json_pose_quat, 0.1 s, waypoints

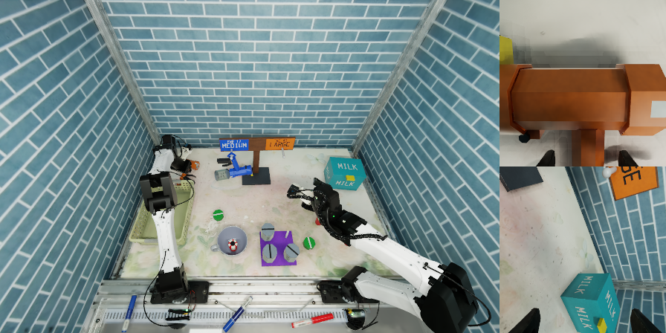R 329 -189 210, 91 0 -42, 39 -35 85, 72. L 564 394 33, 36 -13 -93, -33 -94 0, 48. Camera -128 61 883, 64 -1 -77, 0 -100 1
{"right": {"position": [0.329, -0.189, 0.210], "rotation": [0.310, 0.691, 0.480, 0.443], "gripper": 0.072}, "left": {"position": [0.564, 0.394, 0.033], "rotation": [0.033, 0.968, -0.163, 0.190], "gripper": 0.048}}

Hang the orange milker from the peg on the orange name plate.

{"right": {"position": [0.328, -0.189, 0.210], "rotation": [0.312, 0.689, 0.480, 0.445]}, "left": {"position": [0.564, 0.393, 0.022], "rotation": [0.032, 0.968, -0.167, 0.184]}}
